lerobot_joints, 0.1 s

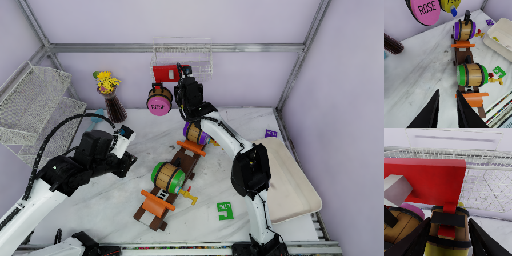R joints 31 121 116 -12 25 5, 571 -47 311, 96 8 -28, 9 -100 3, 63. L joints -31 61 68 -52 -1 -1, 257 150 266, 60 -35 -71, -51 -86 0, 29. Camera -126 -55 884, 64 -1 -77, -2 -100 0
{"right_j1.pos": 31.2, "right_j2.pos": 120.6, "right_j3.pos": 115.9, "right_j4.pos": -12.3, "right_j5.pos": 25.2, "right_j6.pos": 5.4, "right_grip.pos": 66, "left_j1.pos": -31.0, "left_j2.pos": 61.3, "left_j3.pos": 68.0, "left_j4.pos": -52.5, "left_j5.pos": -1.2, "left_j6.pos": -0.6, "left_grip.pos": 31}

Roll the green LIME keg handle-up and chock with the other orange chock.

{"right_j1.pos": 31.4, "right_j2.pos": 120.8, "right_j3.pos": 116.5, "right_j4.pos": -10.4, "right_j5.pos": 25.4, "right_j6.pos": 5.6, "right_grip.pos": 67, "left_j1.pos": -31.0, "left_j2.pos": 61.3, "left_j3.pos": 68.0, "left_j4.pos": -52.5, "left_j5.pos": -1.2, "left_j6.pos": -0.6, "left_grip.pos": 31}
